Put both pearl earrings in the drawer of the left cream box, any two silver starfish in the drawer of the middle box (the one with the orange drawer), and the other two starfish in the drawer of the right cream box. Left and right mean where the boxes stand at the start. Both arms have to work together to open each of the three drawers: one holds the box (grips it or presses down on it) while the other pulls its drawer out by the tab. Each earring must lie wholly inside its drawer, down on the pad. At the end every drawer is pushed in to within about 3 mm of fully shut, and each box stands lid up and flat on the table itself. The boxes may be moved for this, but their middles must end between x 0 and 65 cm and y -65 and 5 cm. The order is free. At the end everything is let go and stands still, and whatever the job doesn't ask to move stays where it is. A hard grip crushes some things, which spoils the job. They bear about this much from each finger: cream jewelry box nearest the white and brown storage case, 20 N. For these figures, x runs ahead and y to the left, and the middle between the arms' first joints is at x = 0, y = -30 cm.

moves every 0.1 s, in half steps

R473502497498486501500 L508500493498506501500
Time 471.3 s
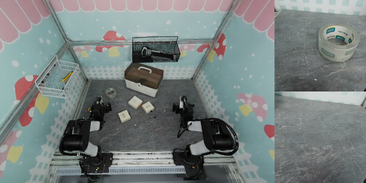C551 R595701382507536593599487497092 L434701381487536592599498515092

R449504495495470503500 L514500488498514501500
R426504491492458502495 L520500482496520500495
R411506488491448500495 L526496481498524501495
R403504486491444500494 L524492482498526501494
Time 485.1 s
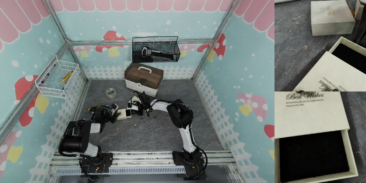C551 R494718366430571497495500600010 L467711365557546568576502435027

R537498493496500493500 L494522490490496503500
R535498492496500493500 L494522490489498504500
R529496490496500493500 L494522490489498504500
R525496491496500493514 L494522490489498504500
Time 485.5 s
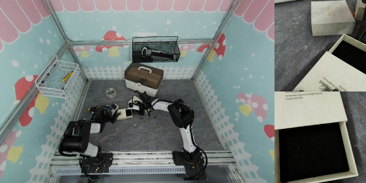C551 R496718367430572497495500600013 L467711365557546568576502435027

R522496490497500495514 L495520491490498503500
R523496492497500495508 L495520491490498503500
R520494495 L495520491490498503500
R518490499 L495520491490498503500
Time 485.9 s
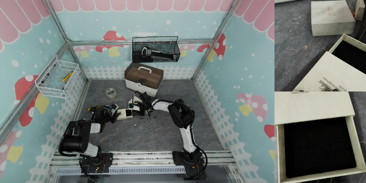C551 R497719365431572495494501600023 L467711365557546568576502435027

R514490501 L495520491490498503500
R523468501500504496500 L495500491490498503500
R531448501500504496500 L495482491490498503500
R553440504500518491500 L495456491490498503500
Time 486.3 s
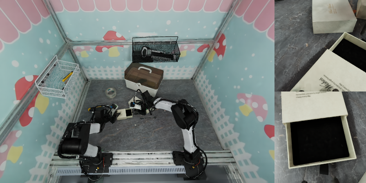C551 R500712365431573496496501600023 L466711364555550568577501437027

R568444507499528487500 L499430494
R561472507497528486500 L504428500
R567486508495536482500 L522418502504506500500
R574494509493542479500 L537416500505510504500
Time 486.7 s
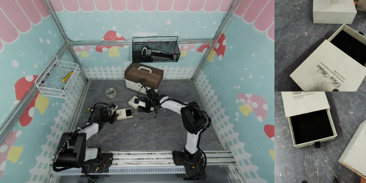C551 R510704366434575505508500600023 L466709360551560562579497439027

R561500507494536481500 L538420506508510502500
R566488515496540481500 L541432504506510506500
R573484519495544480500 L546450497500508509500
R561496511493536483500 L542450501505508504500
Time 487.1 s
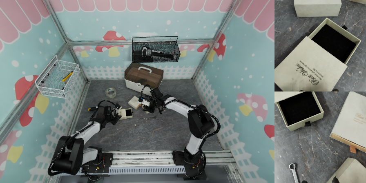C551 R519700367441579515525501597023 L471708355548570553576498435027

R570496513492540482500 L544446505506506503500
R576500512491544480500 L549444505505504504500
R591506511490550478505 L563444501502506508500
R598504511490554478505 L569446500500506509500
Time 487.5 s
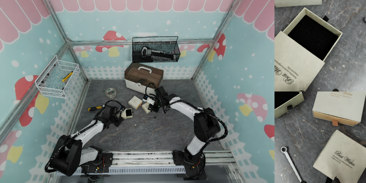C551 R531697368450584522543502590026 L477709350542579545573500432027

R599512513488556479500 L565456498496502509500
R599518513487556477500 L563464494492502509500
R598530511485556478500 L563466494491500508500
R600534510485554478500 L566466495491500508500
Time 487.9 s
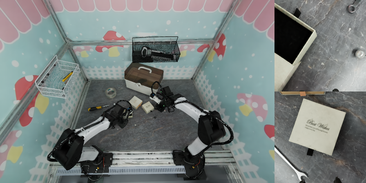C551 R545699369464589528565502576027 L484711344531589534571503429027

R594534509485552481500 L566466495491500505504
R583530508488546484500 L563466497494500501500
R568526507490540487500 L557464502496498498500
R547520506494528490500 L547462510502498492500
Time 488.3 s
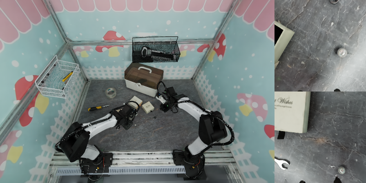C551 R556702370475592528579503561027 L489712340521595525569504428030

R541516507494524490500 L549460514503498489500
R536514507495522491500 L549460514504498486500
R536514507495522491500 L555460515504500486500
R533516506495520491500 L553460516505500484500
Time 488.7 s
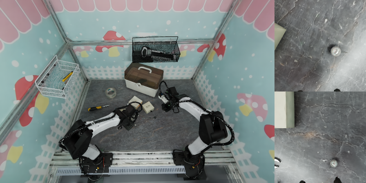C551 R561703370478593528584503554027 L491712338516596521569505428030

R531516506495518491500 L551462517505500484500
R530518504495516491500 L551462517506500483500
R530518504495516491500 L554462518506500483500
R530520504495516491500 L556462517506500483500
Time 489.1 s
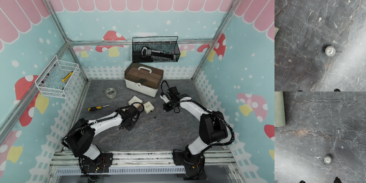C551 R564703371481594528587503550027 L492713337513597519569505428030

R524518502495514491500 L550460520508500482500
R518518504495510491500 L547460522509500479500
R514516504496508493500 L543460524509500479500
R513516502498506492500 L544460525510500476500
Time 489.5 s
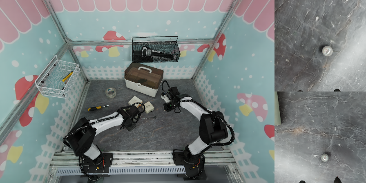C551 R565704370482594528588503548027 L493713336511598518569505428030

R512516505498506492500 L544460525510500476500
R512516505498506492500 L547460526510500476500
R509514504497506495500 L543464524511500478500
R506512503498504497500 L533472518508502482500
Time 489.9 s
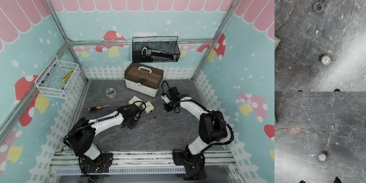C551 R566705370484595528589501546027 L496710339516596521570504428030

R504508502 L520482507505502488500
R501504502 L511486503502502492500
L505488502
L503492501
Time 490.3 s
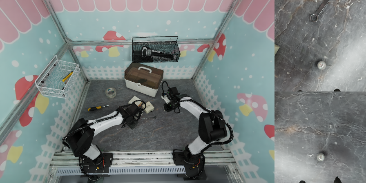C551 R566705371485595528589501545027 L498708339521595522569502428030

hold
hold
hold
hold
R498502501 L501504502499514503500
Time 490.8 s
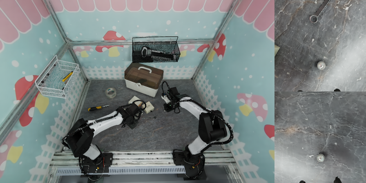C551 R566706371485595528589501545027 L499708339521595522569502428030

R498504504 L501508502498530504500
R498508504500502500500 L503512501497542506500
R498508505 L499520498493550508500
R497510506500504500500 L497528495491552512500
